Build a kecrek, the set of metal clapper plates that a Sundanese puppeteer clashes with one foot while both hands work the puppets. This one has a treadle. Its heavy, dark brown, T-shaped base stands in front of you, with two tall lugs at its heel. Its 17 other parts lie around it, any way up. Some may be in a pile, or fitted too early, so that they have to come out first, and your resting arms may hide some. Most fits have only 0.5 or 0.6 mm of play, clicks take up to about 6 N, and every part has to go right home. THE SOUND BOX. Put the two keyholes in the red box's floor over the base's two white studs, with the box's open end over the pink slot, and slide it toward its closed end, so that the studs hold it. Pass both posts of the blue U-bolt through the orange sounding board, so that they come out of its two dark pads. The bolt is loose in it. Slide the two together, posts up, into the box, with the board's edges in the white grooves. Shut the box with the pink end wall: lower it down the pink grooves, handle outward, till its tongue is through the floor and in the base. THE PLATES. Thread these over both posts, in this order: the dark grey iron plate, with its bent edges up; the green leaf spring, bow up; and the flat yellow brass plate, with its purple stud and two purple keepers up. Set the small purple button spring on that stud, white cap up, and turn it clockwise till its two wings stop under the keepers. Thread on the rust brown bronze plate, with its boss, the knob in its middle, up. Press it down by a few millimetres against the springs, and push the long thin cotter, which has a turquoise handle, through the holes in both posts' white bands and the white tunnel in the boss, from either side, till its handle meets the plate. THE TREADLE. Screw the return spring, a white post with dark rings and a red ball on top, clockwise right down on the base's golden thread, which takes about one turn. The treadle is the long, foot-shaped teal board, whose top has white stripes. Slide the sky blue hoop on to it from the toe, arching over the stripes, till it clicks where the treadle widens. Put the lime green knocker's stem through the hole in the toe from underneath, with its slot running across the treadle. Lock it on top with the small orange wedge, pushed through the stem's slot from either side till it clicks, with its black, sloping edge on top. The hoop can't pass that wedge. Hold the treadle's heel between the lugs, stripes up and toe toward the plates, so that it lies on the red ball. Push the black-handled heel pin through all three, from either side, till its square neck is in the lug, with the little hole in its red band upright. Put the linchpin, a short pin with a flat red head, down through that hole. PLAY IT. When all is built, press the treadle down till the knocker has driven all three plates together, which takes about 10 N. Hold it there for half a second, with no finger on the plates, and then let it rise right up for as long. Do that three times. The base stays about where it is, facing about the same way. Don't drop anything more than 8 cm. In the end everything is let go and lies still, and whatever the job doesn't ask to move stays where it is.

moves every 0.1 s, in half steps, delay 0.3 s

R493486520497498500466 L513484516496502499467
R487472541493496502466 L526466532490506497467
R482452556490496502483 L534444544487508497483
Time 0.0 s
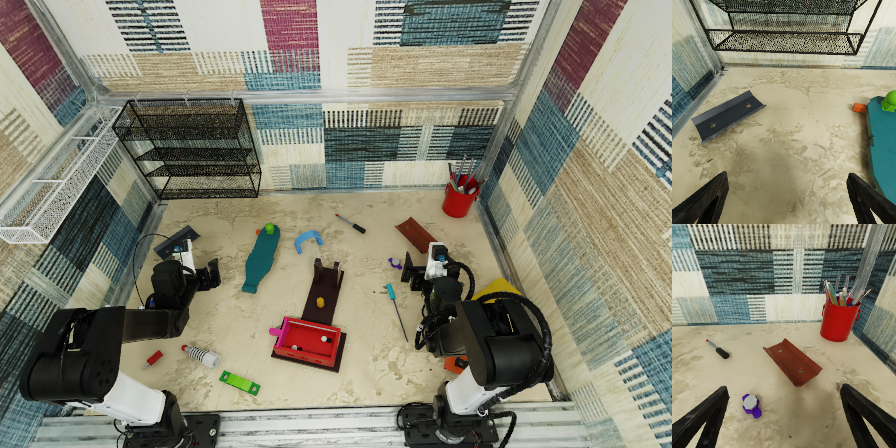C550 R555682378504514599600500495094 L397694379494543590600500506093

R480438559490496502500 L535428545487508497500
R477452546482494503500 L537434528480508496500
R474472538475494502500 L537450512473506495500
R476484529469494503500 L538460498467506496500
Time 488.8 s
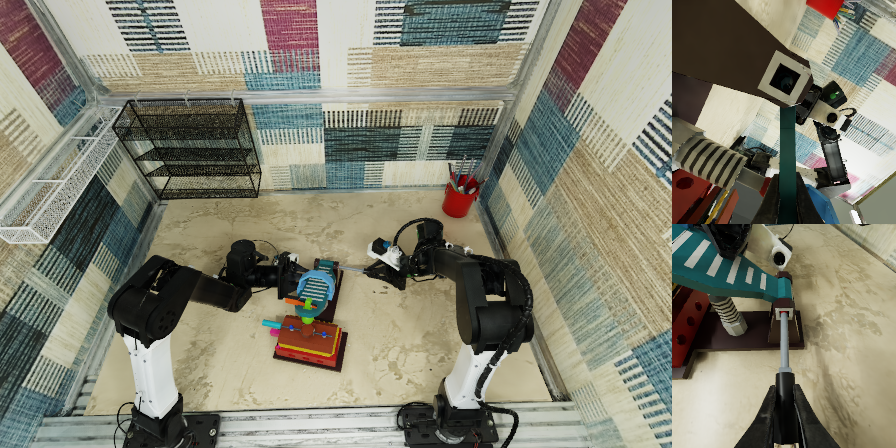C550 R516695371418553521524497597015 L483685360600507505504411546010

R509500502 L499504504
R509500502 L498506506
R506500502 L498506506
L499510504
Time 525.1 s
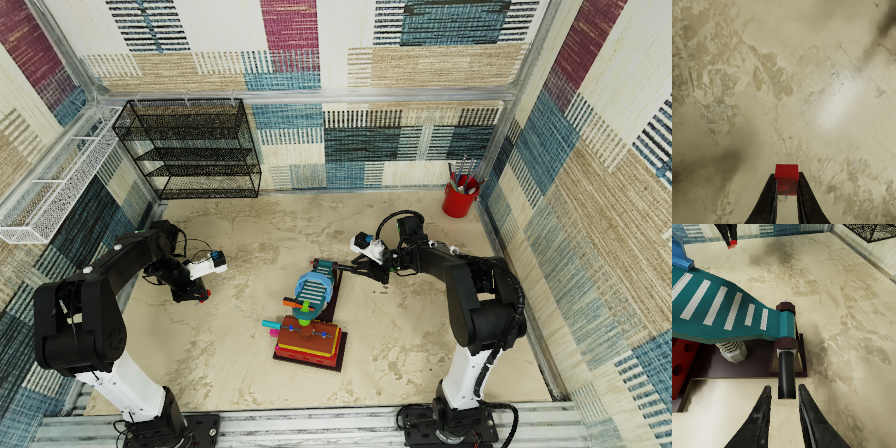C550 R505691373417552519521498598023 L406699355530595499548484414015

L599456544516524456490
L593456538513522459490
L597454534515524457490
L601450532514524455490
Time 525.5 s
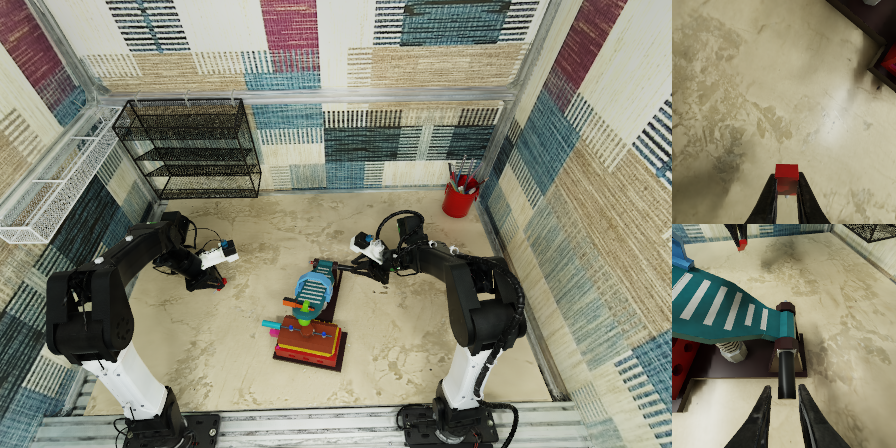C550 R505691373417552519521498598023 L418696364546589502536483408015

L593450528515522457490
L598448527513524456490
L600444524513524453490
L590446520512522458490
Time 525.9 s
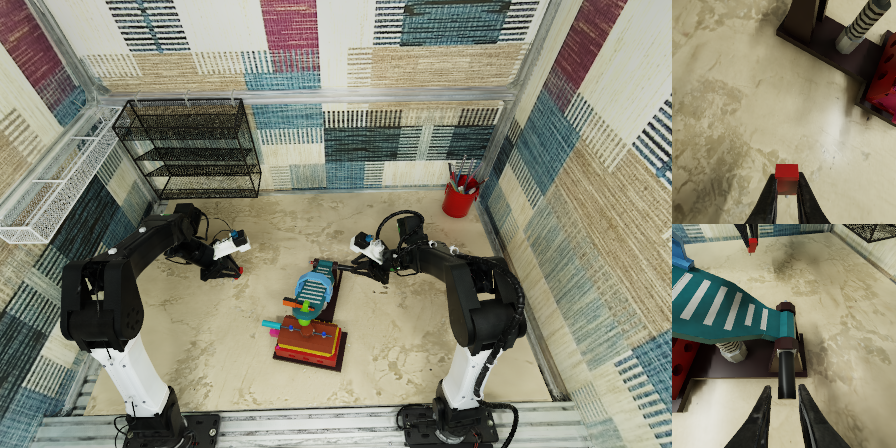C550 R505691373417552519521498598023 L428693369557582502526484405015

L594442516512524455490
L596438513511526452490
L588442511512524455490
L590440505510526454490
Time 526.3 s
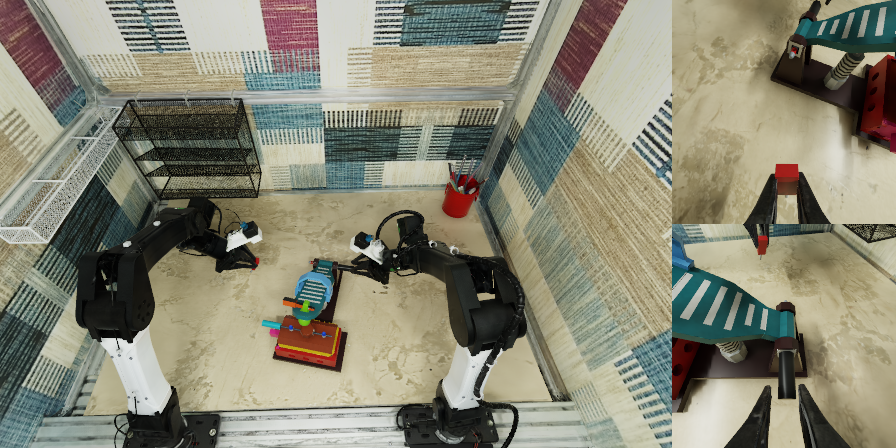C550 R505691373417552519521498598023 L441689375570571499513486402015

L594434503510526451490
L580438501510522456490
L588436495510524454490
L589434493510526451490
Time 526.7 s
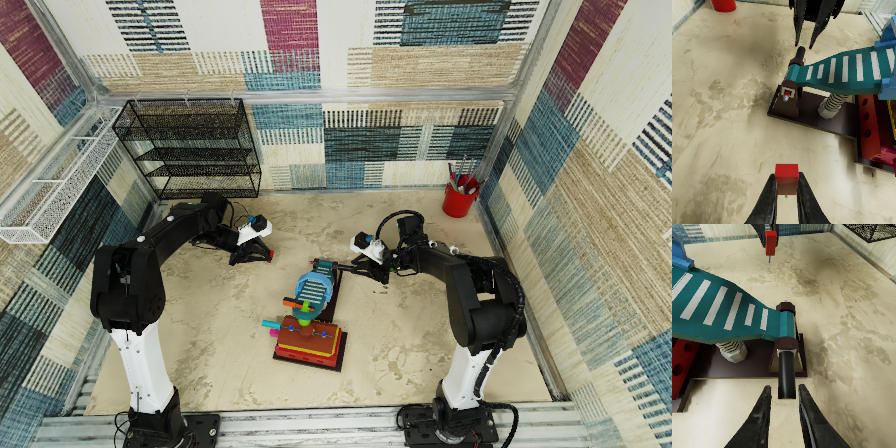C550 R505691373417552519521498598023 L452685378581559495501490401015

L576442496507524457490
L575458492506522458490
L566470490505518463490
L564478488504516464490
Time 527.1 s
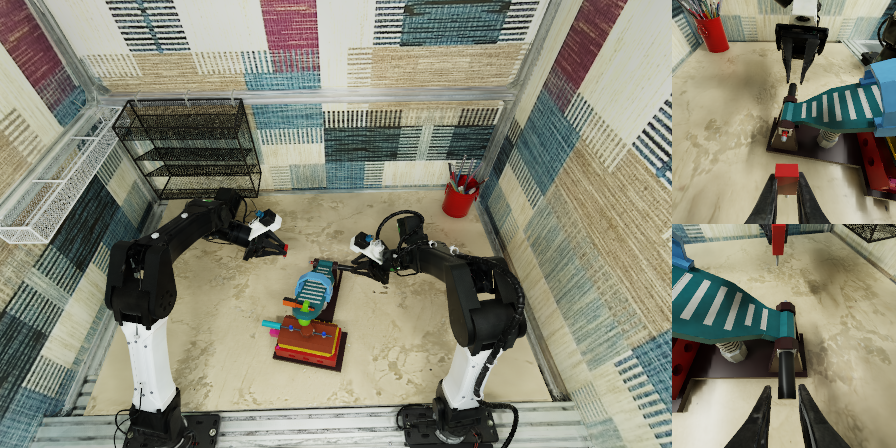C550 R505691373417552519521498598023 L463680380588546488490495401015

L557482488503516469490
L546490486498512475490
L533496486495508481490
L523492485494506485490
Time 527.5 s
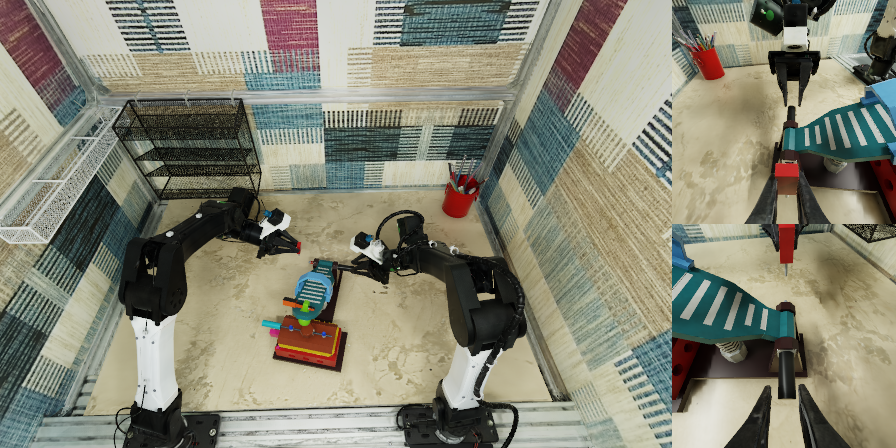C550 R505691373417552519521498598023 L470679380592536484483501402015

L520492485493506486490
L523492485495506488490
L521494484493506489490
L522498480492506488490
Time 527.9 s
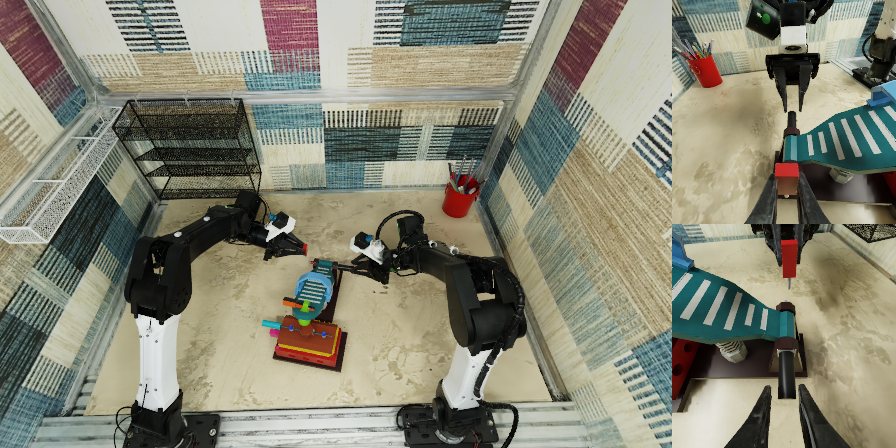C550 R505691373417552519521498598023 L474681380593532482480503402015

L521500481492506488490
L521500481491506489490
L518492484493506489490
L517488483493506489490
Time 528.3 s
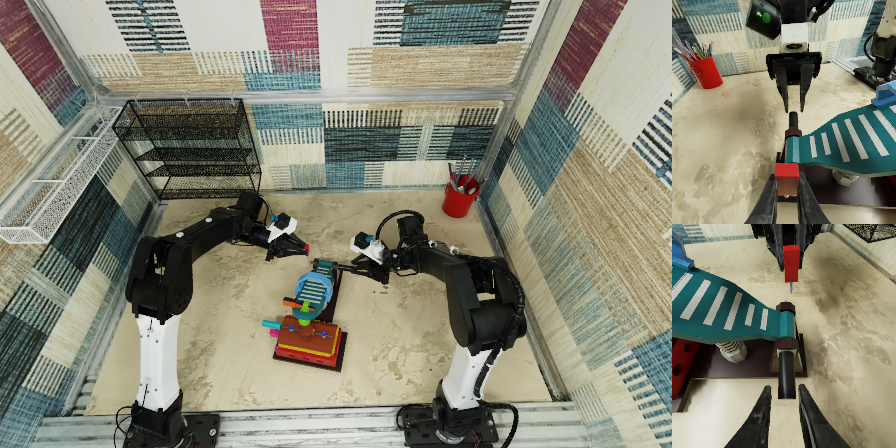C550 R505691373417552519521498598023 L476683380593531483480504402015

L515486482493506489490
L514486480492506491490
L514486480492508491490
L514484480492508491490
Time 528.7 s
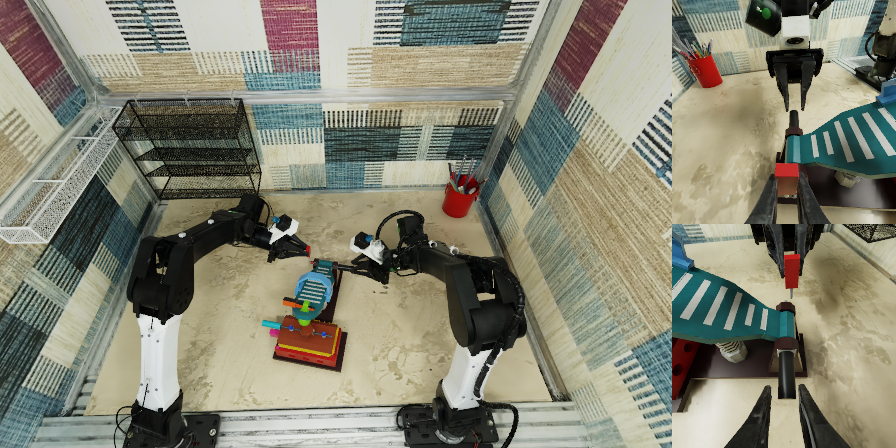C550 R505691373417552519521498598023 L476684381593531483481504402015

L511486483494506492490
L508488491496504492490
L503490497
L500494500
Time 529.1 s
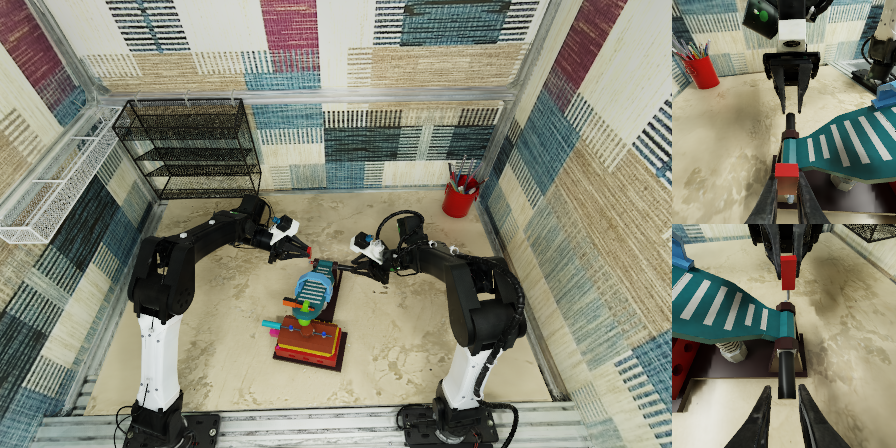C550 R505691373417552519521498598023 L477683379594529481479502402015

hold
hold
hold
hold
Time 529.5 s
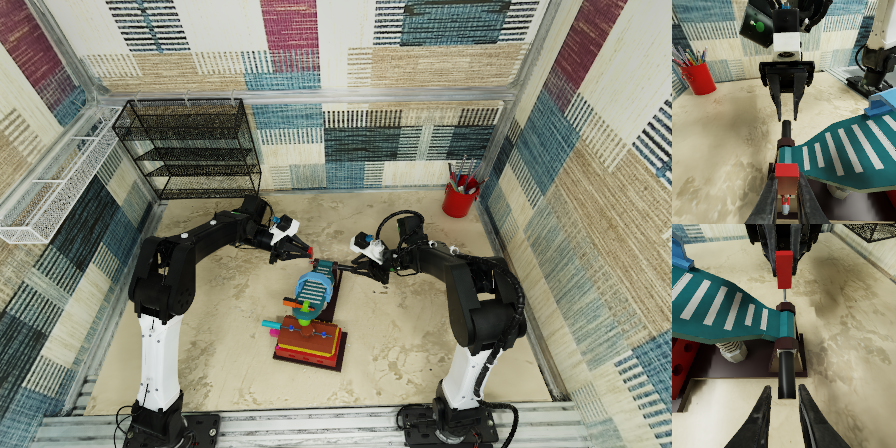C550 R505691373417552519521498598023 L478682378594526479478502403015

L499504502
L500506500
L500506500
L500508500
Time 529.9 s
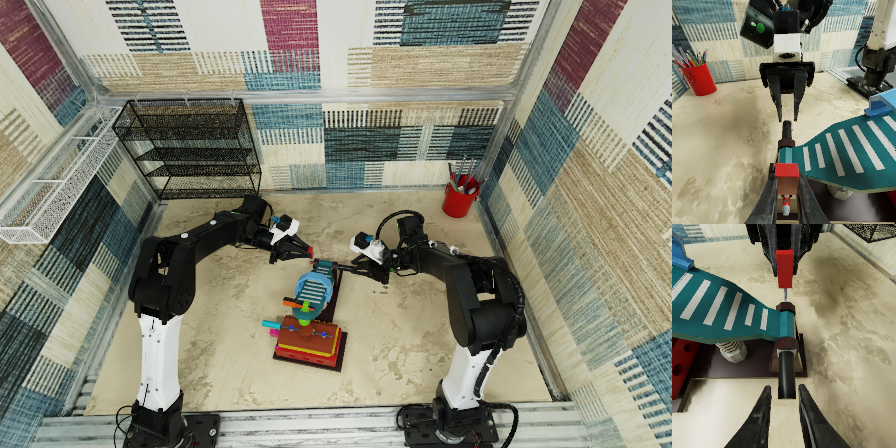C550 R505691373417552519521498598023 L478682378594526479478502403015

L500508500
L498510499
L498512499
L500512500
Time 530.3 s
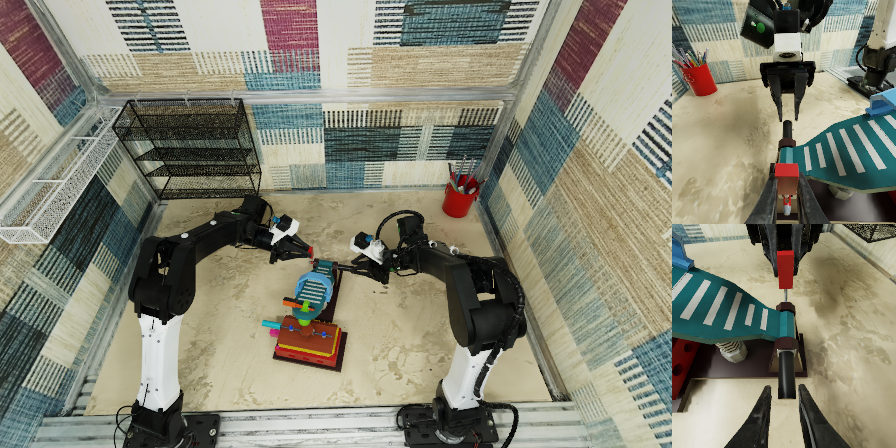C550 R505691373417552519521498598023 L478682378594525479478502403015

L500514500
L500514500
L498516499
L500516500
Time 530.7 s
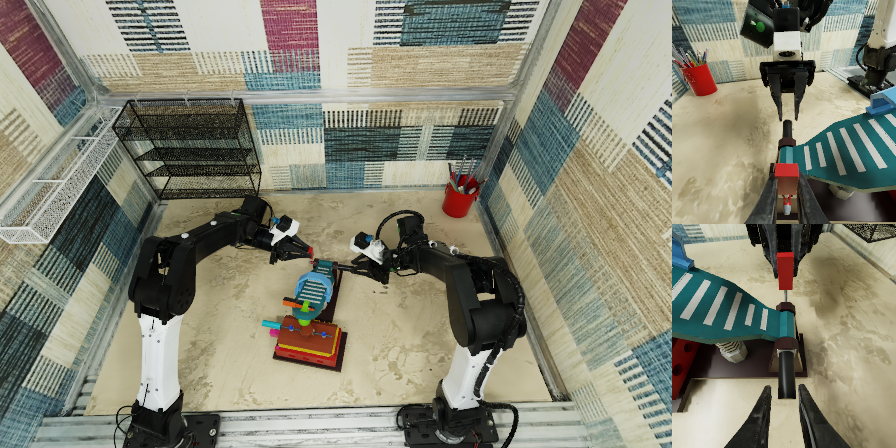C550 R505691373417552519521498598023 L478682378594525479478503403015

L500516500
L500516500
L500516500
L498516499
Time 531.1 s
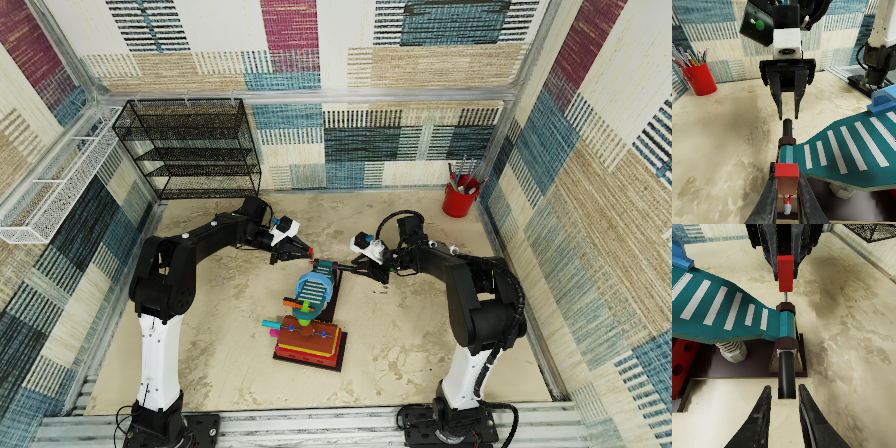C550 R505691373417552519521498598023 L478683378594525479478503403015

L498514499
L498512499
L501510498
L500510500
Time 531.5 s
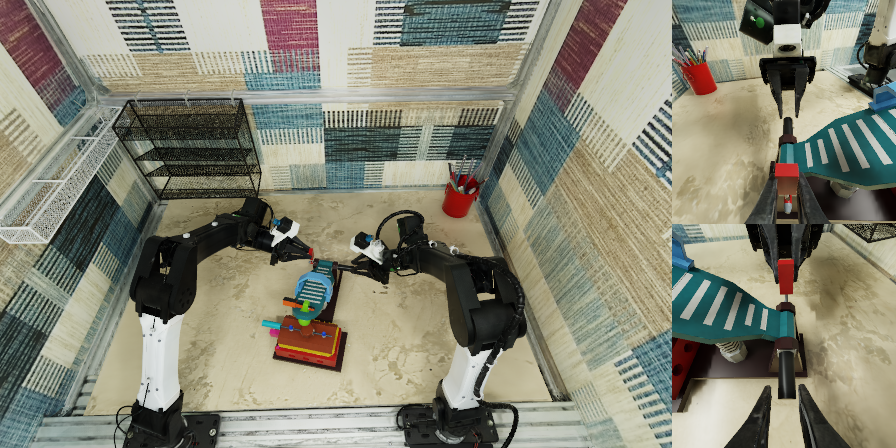C550 R505691373417552519521498598023 L478684378594525479478503403015

L500510500
L500506500
L500504500
L500504500
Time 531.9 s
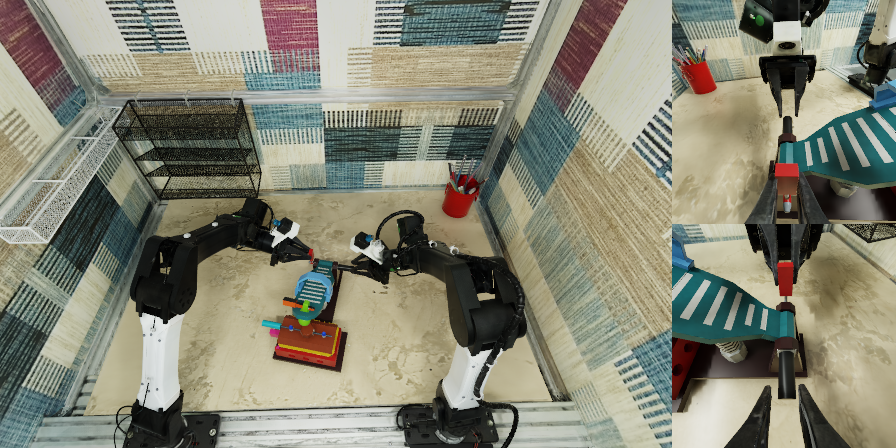C550 R505691373417552519521498598023 L478685378594525479478503403015

L500504500
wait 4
L497506500498500499490
L496508502
L496510502498500496490
L496506502499500494490
L497502500501502493490
L500498500501502493490
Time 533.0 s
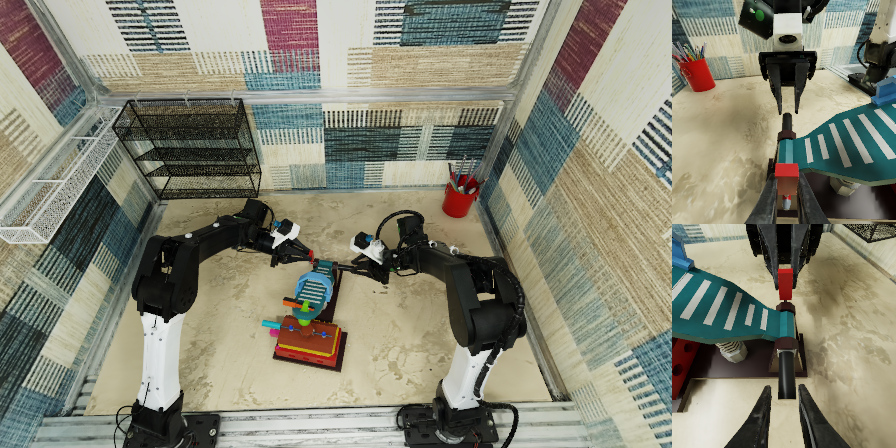C550 R505691373417552519521498598023 L478687378594525479478501403015

L501498498
L503498497501502498490
L504502498
L503504500500500503490
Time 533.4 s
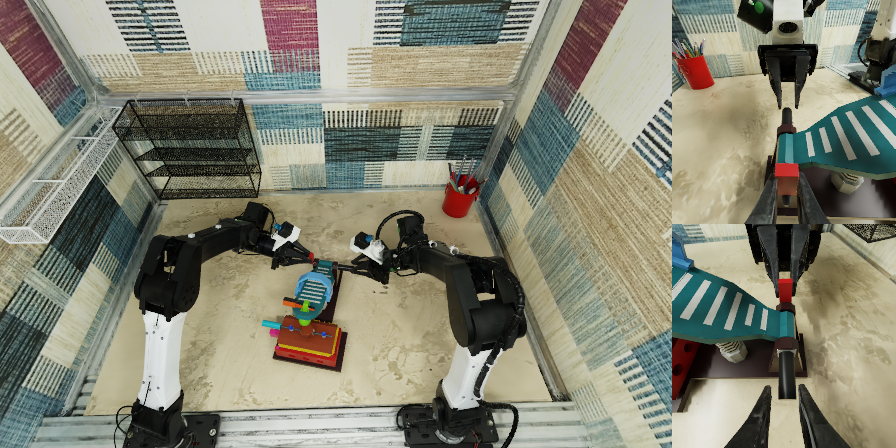C550 R505691373417552519521498598023 L478689378595525479478501403015

L500504500
L500504500
L500504500
L500504500
L500504500
L500504500
L500504500
L500504500
L499504502
L499504502
hold
L500504500
hold
R484474497498500496477 L499504502502500501514
R468450494496500492477 L500504500502500501508
R457424493496502489492 L499504502502500501506
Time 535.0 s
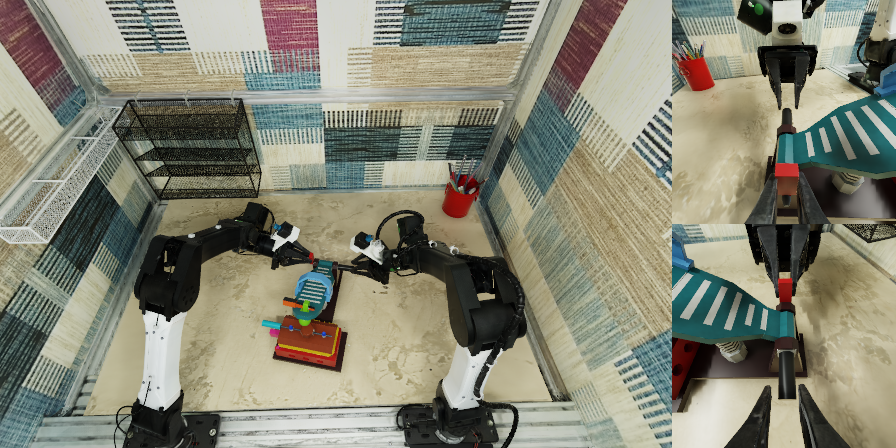C550 R505691373417552519521498598023 L478689378595524479478502403015

R464434493499502492500 L501494498
R468432492497506487500 L489482501502502494500
R469438487493508484500 L475476505502502494500
R460428482493508481500 L464472509501502493500
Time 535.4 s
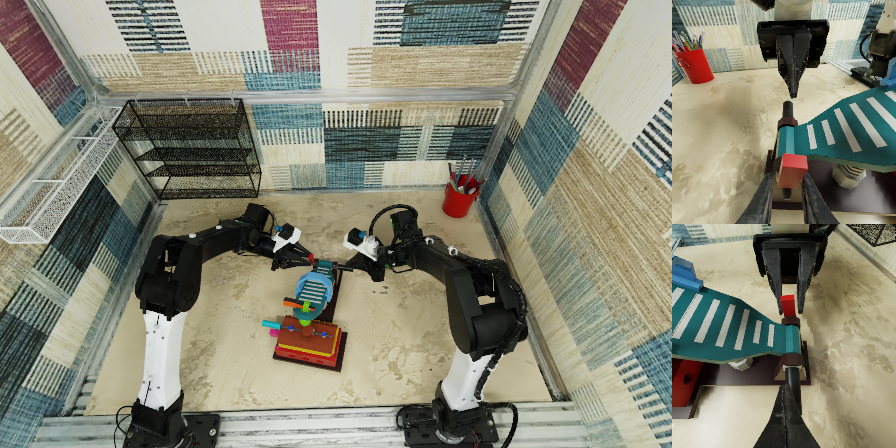C550 R500685372418554518520498598000 L478691379594527479479500402023

R455418473492508478500 L457468514502500491500
R459422468492512475500 L454466511501500490500
R463430464489514473500 L458466504499502489500
R469440453488518467500 L456470497499502489500
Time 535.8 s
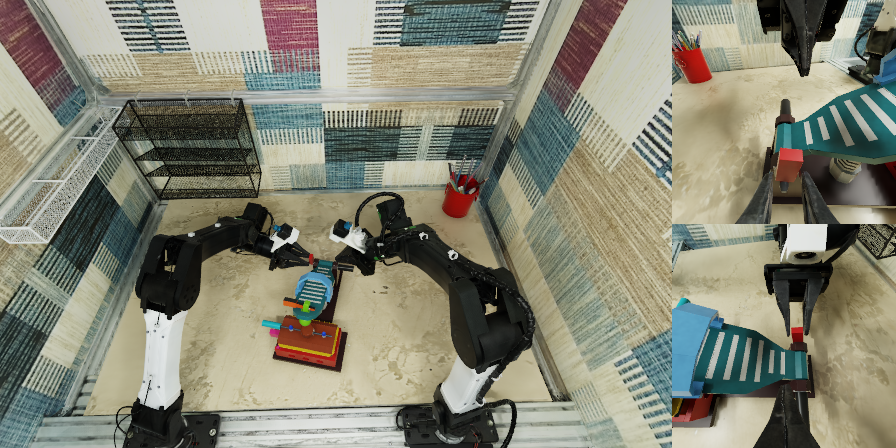C550 R494676369422560517520499598000 L476691379594528479477501403023

R474446447487520463500 L452472489499500486500
R481454448488518464500 L453476487497498485500
R490462447491518464500 L458498475497498487500
R496476445490518463500 L465522463496498489500
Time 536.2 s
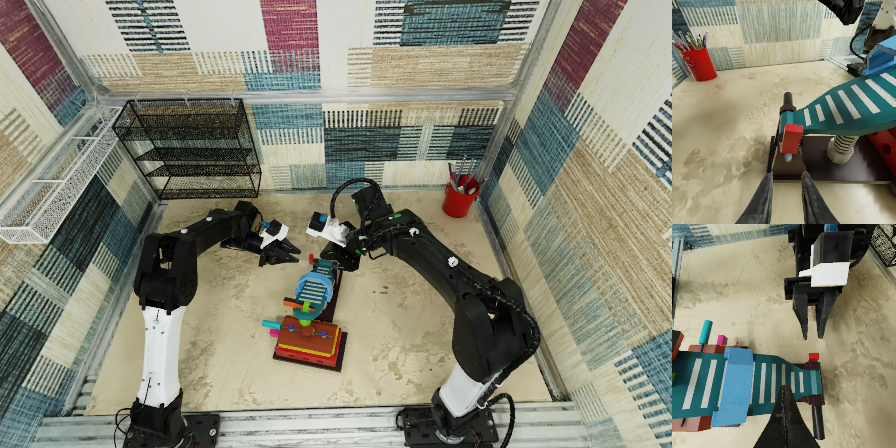C550 R485665363430570516521500598000 L469690380593529479477501403023

R499484442491518461500 L470540454496498492500
R501492443491514461500 L471540450499496492500
R504506446492514460500 L469534456506496492500
R507518448491512458500 L469526459511494493500
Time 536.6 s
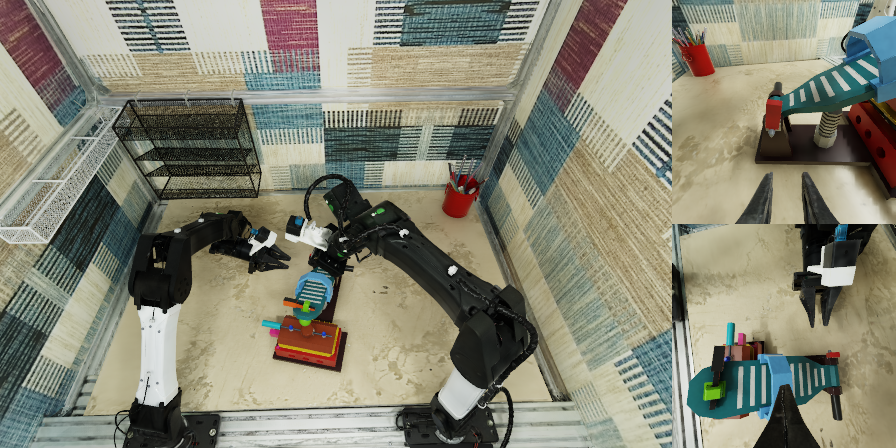C550 R480658353443581514525500597000 L462694375594527478478499402023

R510522466493512468500 L478498482516496493500
R510534482496510473500 L489478501518496491500
R508542494501510480500 L497462519519498493500
R501550493501506483500 L497460519516498493500
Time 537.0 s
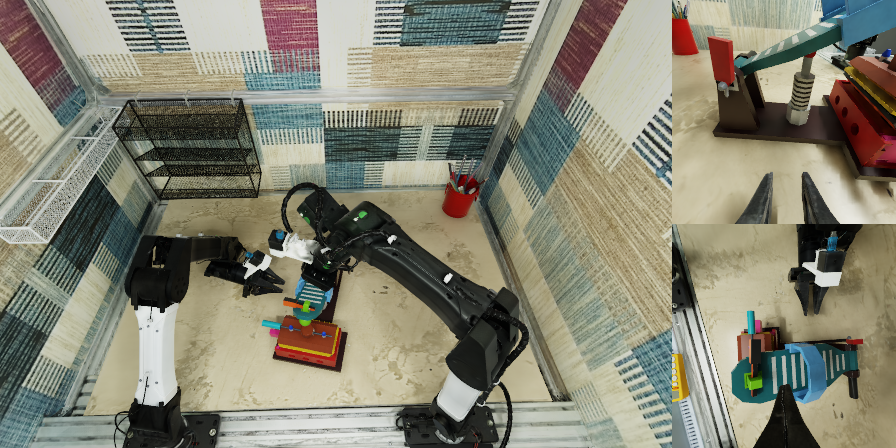C550 R478657343457590512526500597000 L457706364594526477479491403023

R498554493500504484500 L497460516514496493500
R496542502502504491500 L497460516511496493500
R494534510505504497500 L497464513509496495500
R493530512505504497500 L498476509502498494500
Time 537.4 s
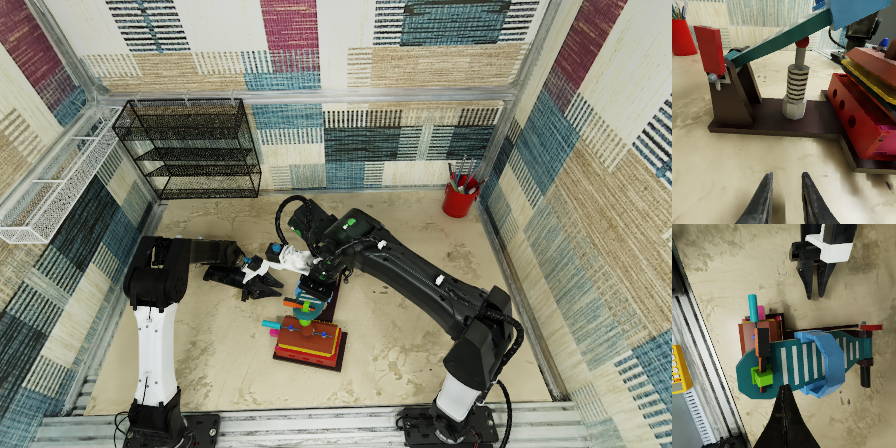C550 R480661340466593511528499596000 L457707364594526478479494402023

R493524512506504499500 L500490503
R491518511507504501500
R492522509506502499500
R492518509506502499500
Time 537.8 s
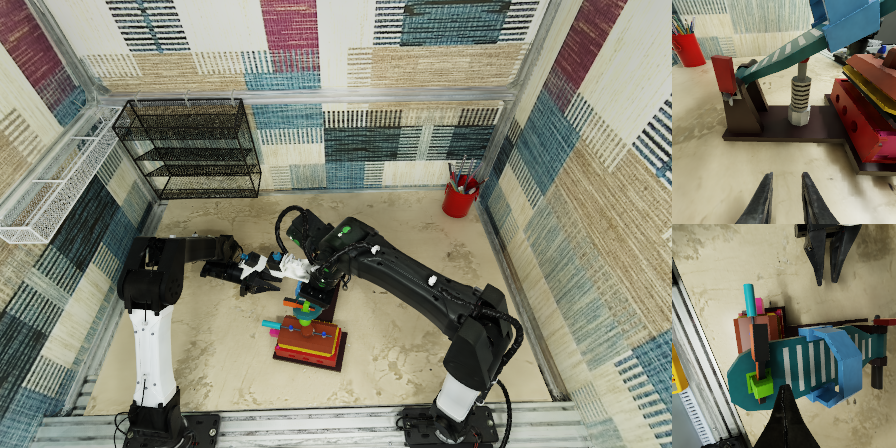C550 R481667338470595509529500596000 L456703366594527481479501402023

R492508509507502501500 L500506500
R494504508507502501500 L500506500
R495502506 L500508500
R495500506 L500510497
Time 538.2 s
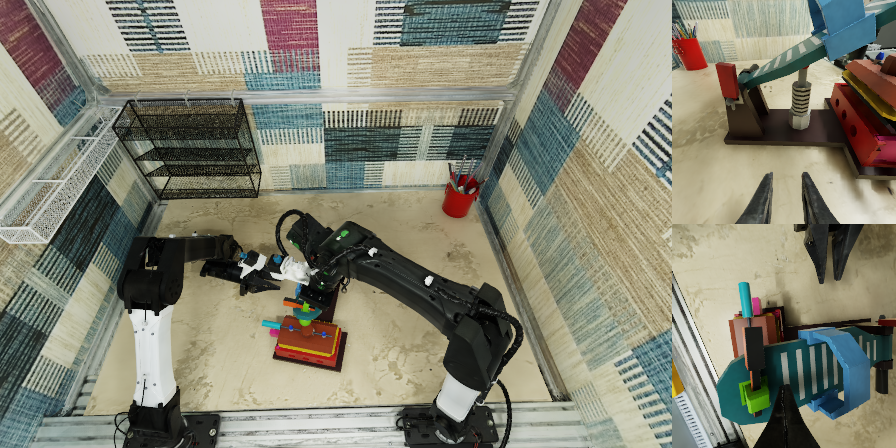C550 R480671339470595510530499596000 L457701366595525481480501402023

R495498506 L500510497
R496498505 L500506497
R497500503
hold
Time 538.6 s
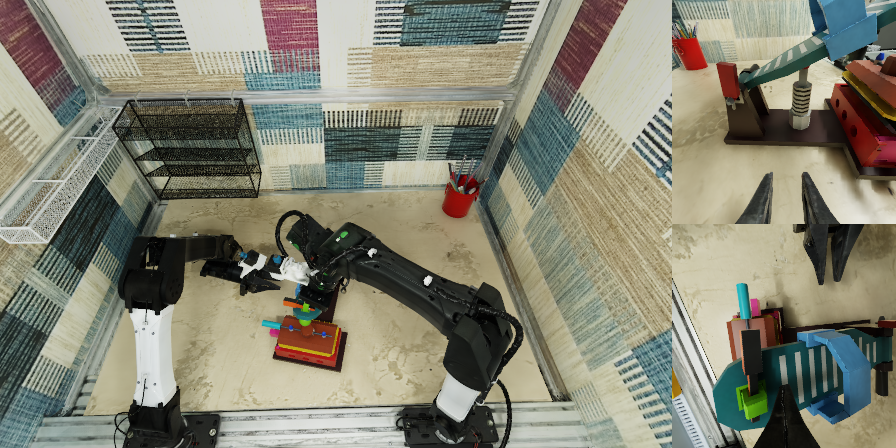C550 R480671339470595511530499595000 L457702366595524480480500402023

hold
R500496503
R500496500
hold
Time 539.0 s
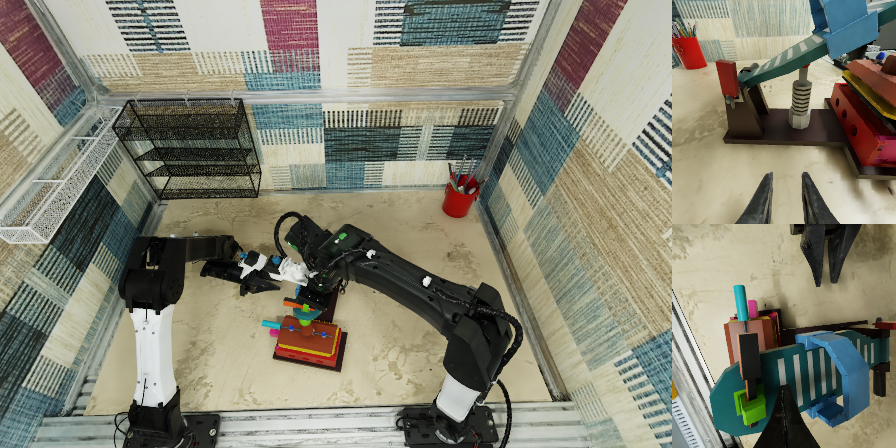C550 R480672340470595512530497595000 L457702366595524480480500402023

hold
hold
hold
hold
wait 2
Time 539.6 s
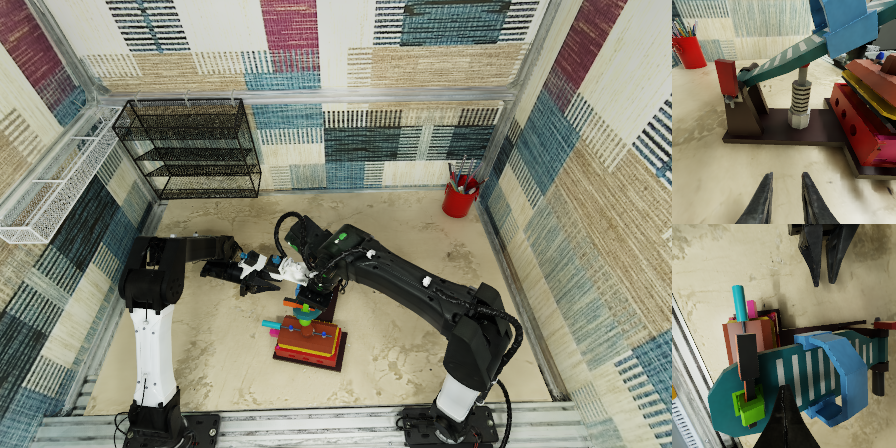C550 R480672340470595513530497595000 L457702366595524480480500402023

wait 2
R498514499
R496528499
R497538495
R495538493
R494526495
R495528493
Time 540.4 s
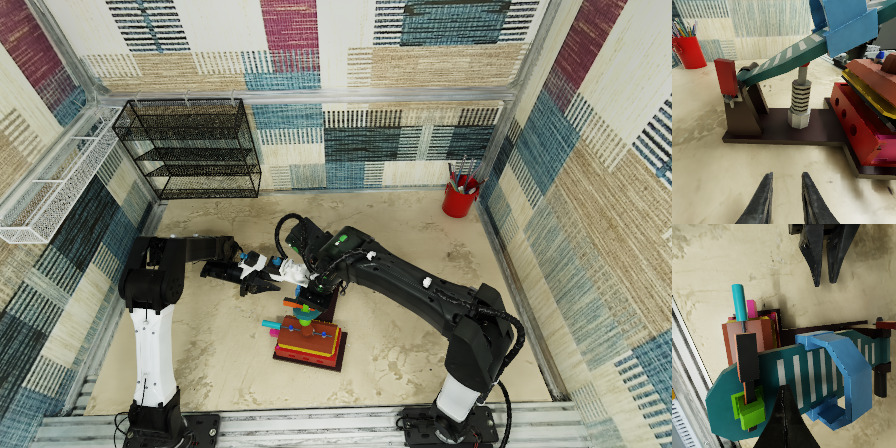C550 R480673340470594513530497595000 L457702366595524480480500402023

R496530492
R499534489
R499534489
R499534489
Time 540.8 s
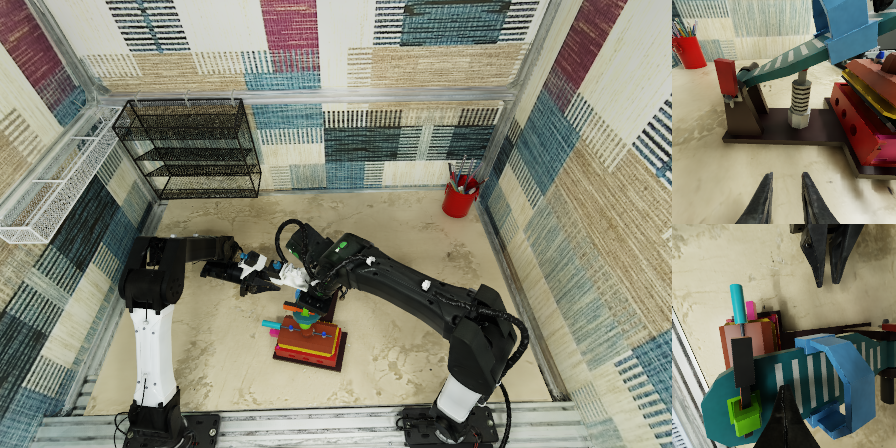C550 R479676339469594514530496595000 L457702366595524480480500402023

R500538487494498495500
R500540487492498494500
R500538487492498494500
R503538487491498492500
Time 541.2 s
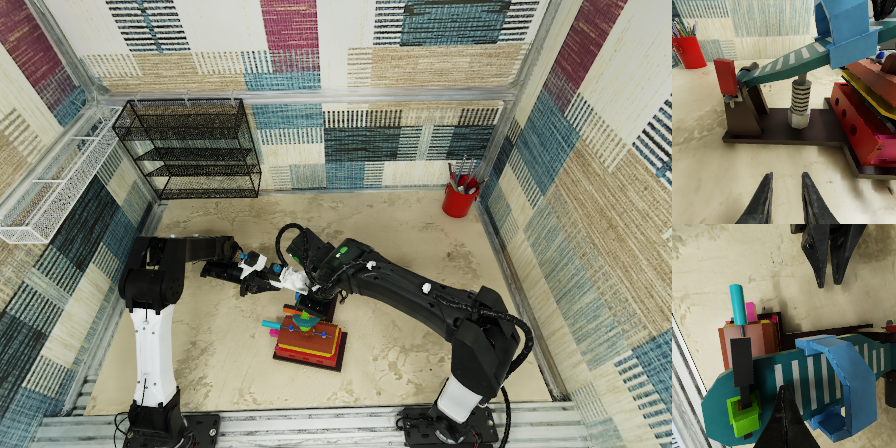C550 R479677339467593516531495595000 L457702366595524480480500402023

R504536485491498492500
R506536484491498492500
R506536484491498492500
R506536484489498491500
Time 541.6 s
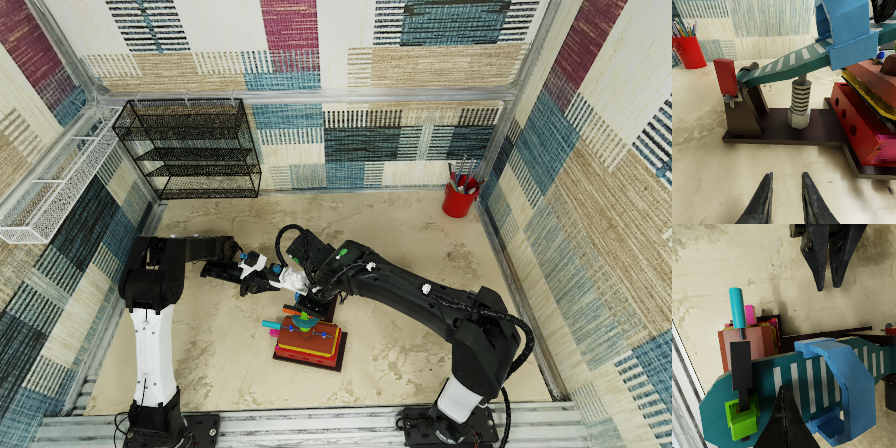C550 R478677339466593517531494595000 L457702366595524480480500402023

R507534485489498491500
R506530487491498492500
R505528488491498492500
R505524491492498494500
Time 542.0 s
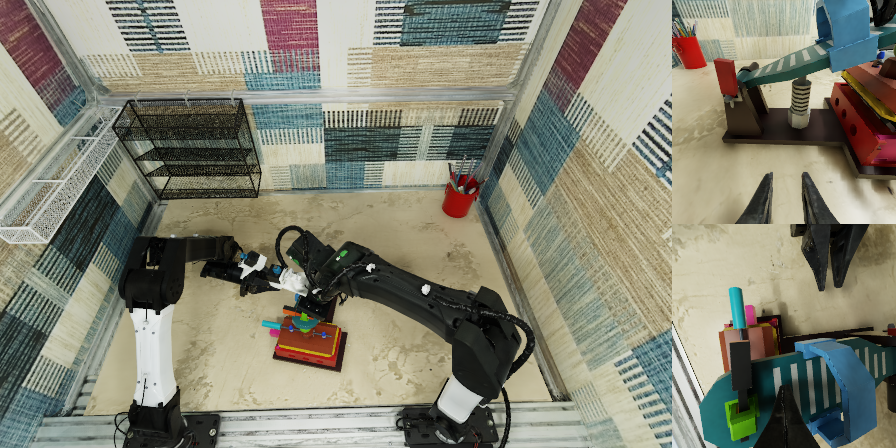C550 R478678339466593517531494595000 L457702366595524480480500402023

R505520491492500494500
R505520491492500494500
R505520491492500494500
R505520491492498494500
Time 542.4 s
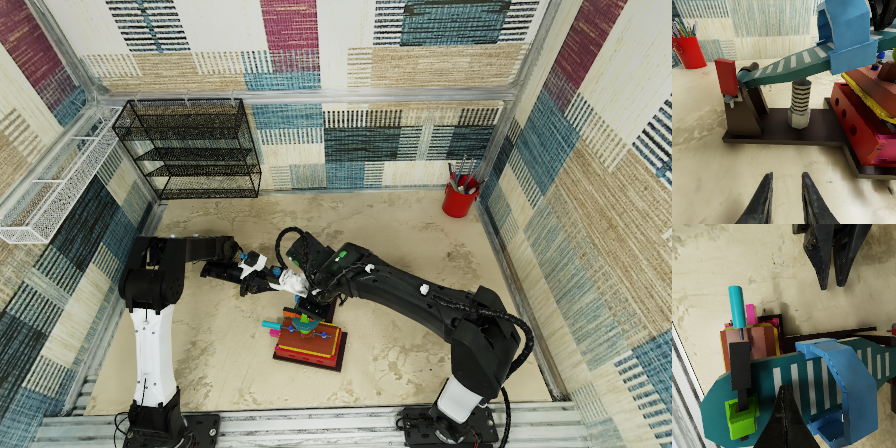C550 R478679339466593516531495595000 L457702366595524480480500402023

R505520491492498494500
R505520491492498494500
R505520491492498494500
R505520491492498494500
R505520491492498494500
R505520491492498494500
R505520491492498494500
R505520491492498494500
R505520491492498494500
R508510496492500494500
R509500502492500494500
R510490506492500494500
R511480509494500495500
R513470513
R513464516
R513456513
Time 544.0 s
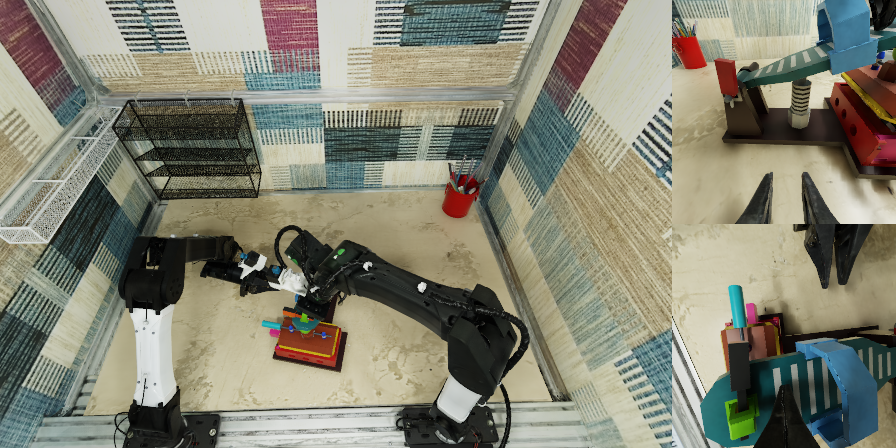C550 R478679339467593514531496595000 L457702366595524480480500402023

R513446513
R510448513
R508454512506498502500
R504466511506498502500
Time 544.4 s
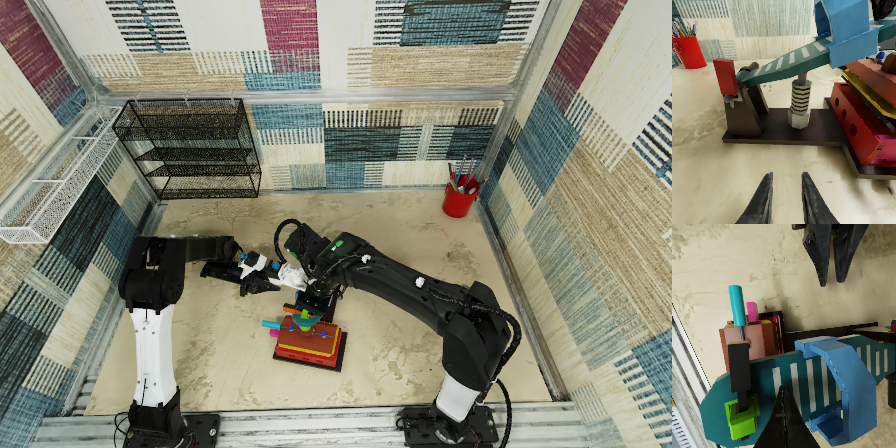C550 R478677339469594512531498595000 L457702366595524480480500402023

R503468513507498504500
R501468514507498504500
R501468514507498504500
R500472516506500505500
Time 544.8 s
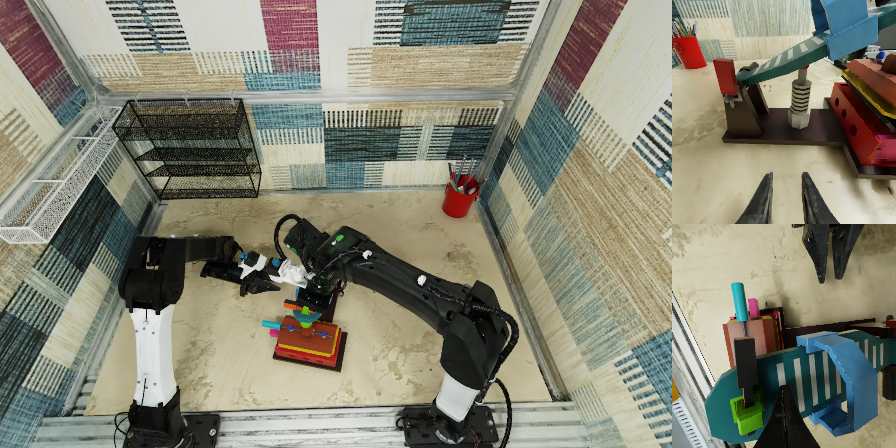C550 R479674339471595510531499595000 L457702366595524480480500402023

R498480512506500505500
R497486510506500505500
R495486509506500505500
R495486509506500505500
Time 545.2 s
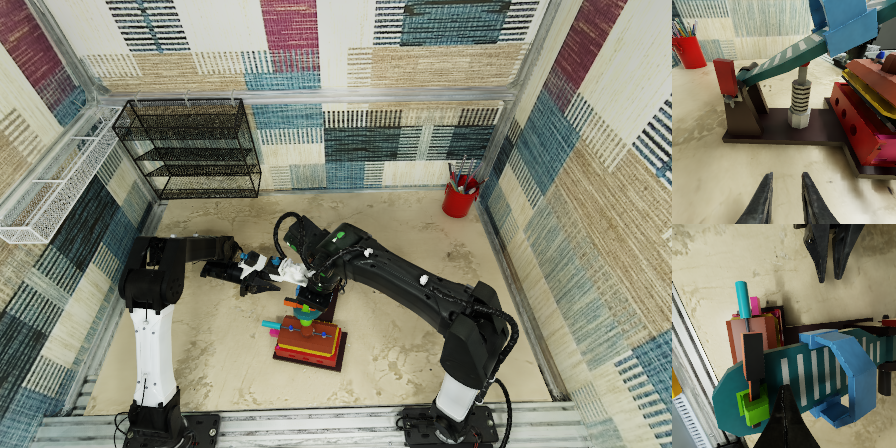C550 R480672339472595510530499595000 L457702366595524480480500402023

R495488509506502505500
R493502505505502504500
R494518501
R497528495
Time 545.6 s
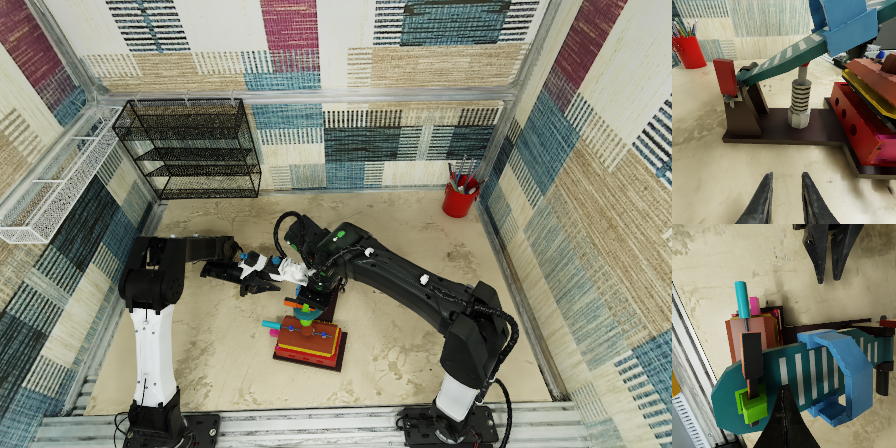C550 R480672339471595510529499596000 L457702366595524480480500402023

R502538488
R503536487
R501536483
R503532481
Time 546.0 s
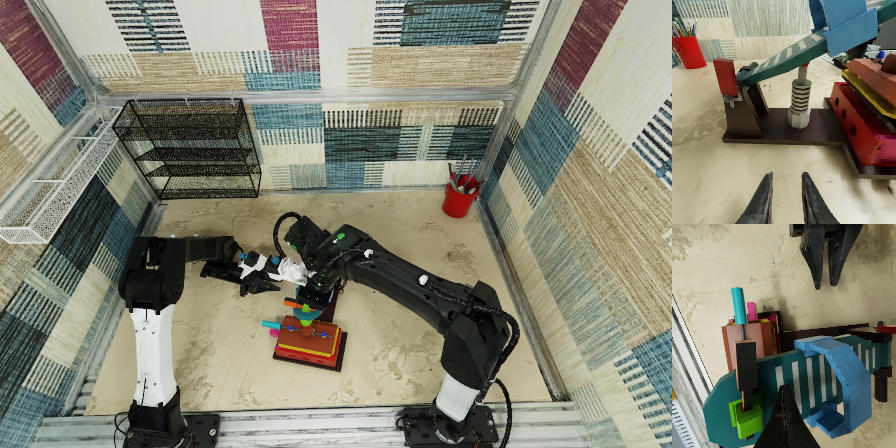C550 R479673340469594512529498596000 L457702366595524480480500402023

R504536480495502496500
R504536480495502496500
R505538478494502495500
R505540475494502495500
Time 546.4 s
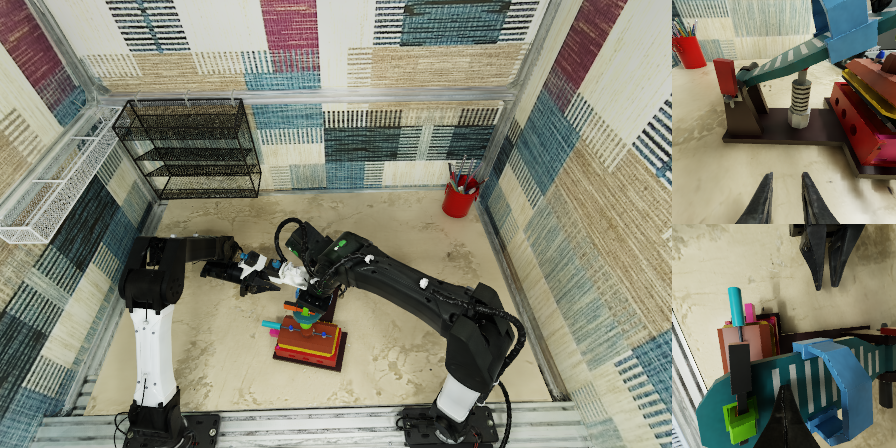C550 R478675340468594514530496595000 L457702366595524480480500402023

R505540475494502495500
R506542474494502492500
R508542475492500491500
R508542475489500491500
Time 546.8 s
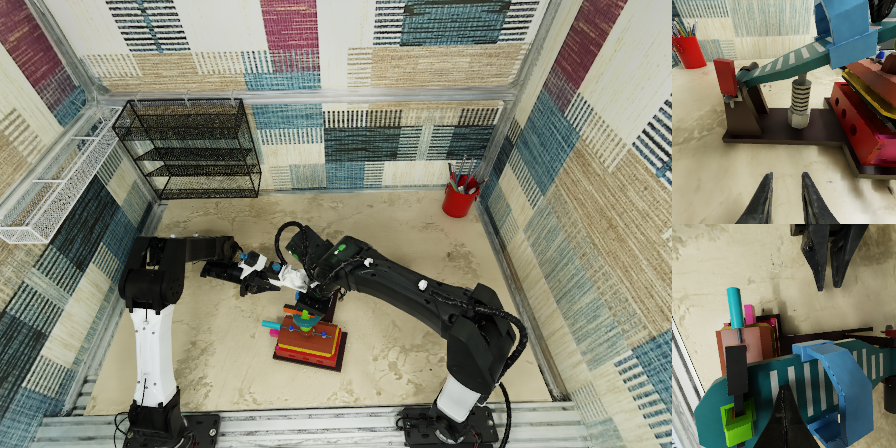C550 R478677340467593515530495595000 L457702366595524480480500402023

R509542474489500491500
R510542472489500491500
R510540472488500490500
R512540471488500490500
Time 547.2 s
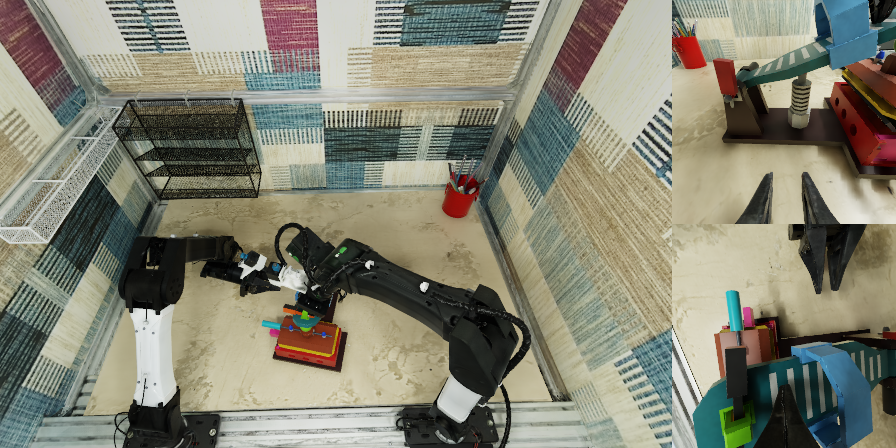C550 R477678340466592517530494595000 L457702366595524480480500402023

R512536473488500490500
R509530476489500491500
R509524479489500491500
R511524481489498491500
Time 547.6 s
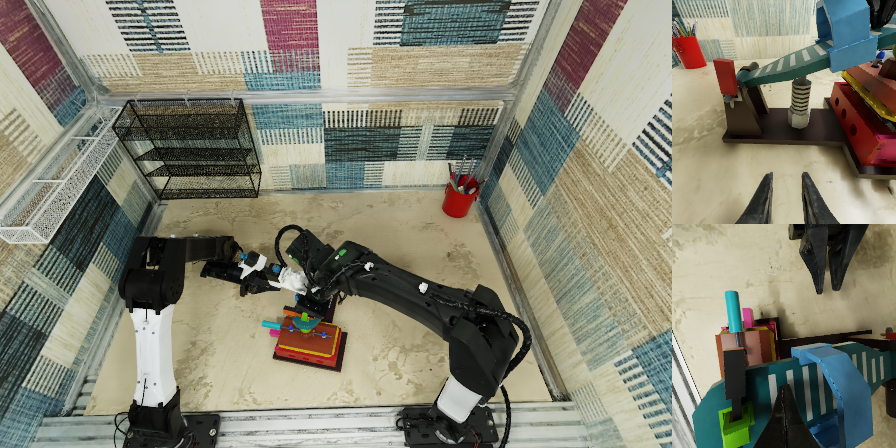C550 R477679340465592517530494595000 L457702366595524480480500402023

R511524481489498491500
R511524481489498491500
R509524479489498491500
R509524479489498491500
